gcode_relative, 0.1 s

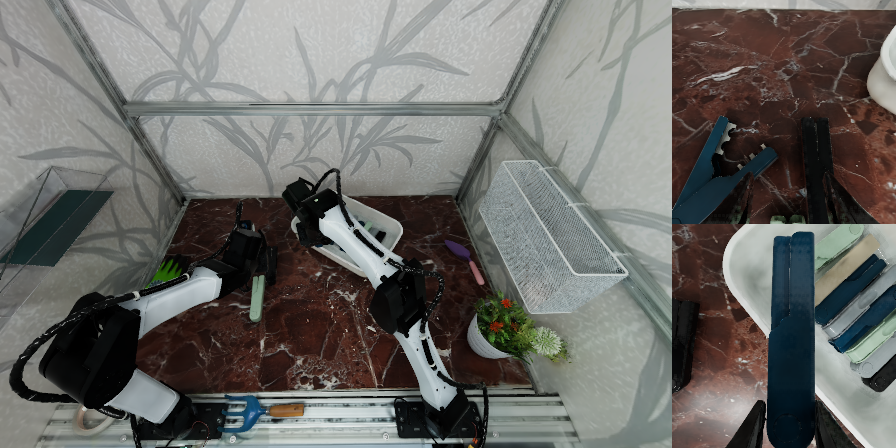R 430 -8 155, 39 4 -92, 25 -97 6, 32. L 411 188 97, 73 9 -68, 11 -99 -1, 49. Camera -47 -60 795, 64 0 -77, -1 -100 0

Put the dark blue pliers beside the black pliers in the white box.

T1 G91 G1 X0.2 Y-22.5 Z0.2 A-2.0 B-0.3 C-5.3 S21.1
T2 G91 G1 X1.3 Y-5.0 Z-2.1 A0.1 B-0.3 C0.0 S49.5
